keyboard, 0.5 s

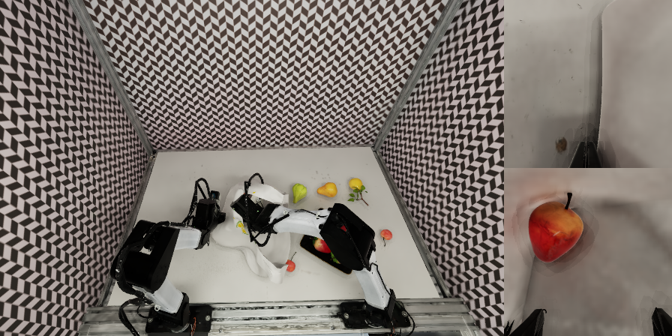R -24 833 465, -16 75 64, 95 30 -11, 82. L -154 865 462, 14 71 69, 98 -1 -19, 2. Camera 889, -1 77 63, 100 2 0

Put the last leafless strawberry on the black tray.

R> a3 f4 w9 L> x2
